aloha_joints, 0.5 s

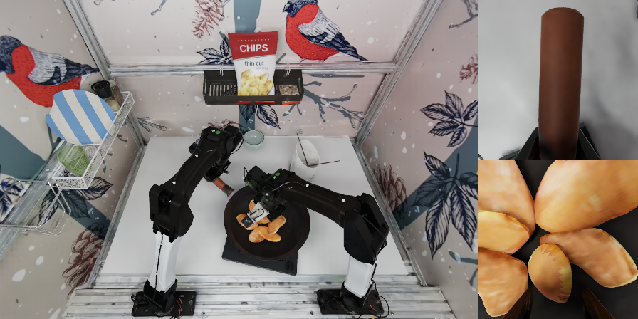R joints 46 107 87 -62 10 -82, 285 -53 100, 19 -2 -98, 78 61 14, 47. L joints -28 122 126 -91 -21 -80, 392 162 182, 20 29 -94, 80 -60 -2, 31. Camera -119 51 884, 64 0 -77, -1 -100 -1
[-0.492, 2.131, 2.202, -1.588, -0.361, -1.400, 0.35, 0.804, 1.869, 1.512, -1.084, 0.167, -1.431, 0.53]

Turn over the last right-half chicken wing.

[-0.492, 2.131, 2.202, -1.588, -0.361, -1.400, 0.27, 0.798, 1.884, 1.441, -0.994, 0.166, -1.436, 0.52]
